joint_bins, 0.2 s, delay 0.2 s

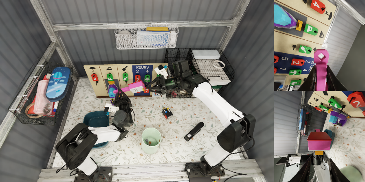R joints 22 96 94 -39 -53 38, 343 -18 332, 11 92 -39, 25 -40 -88, 40. L joints -44 92 36 76 -55 -95, 368 141 278, 96 20 17, -23 34 91, 22. Camera -112 57 900, 61 -1 -79, -4 -100 -2

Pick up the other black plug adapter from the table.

125 111 94 141 158 101 146 134 135 124 126 142 183 0
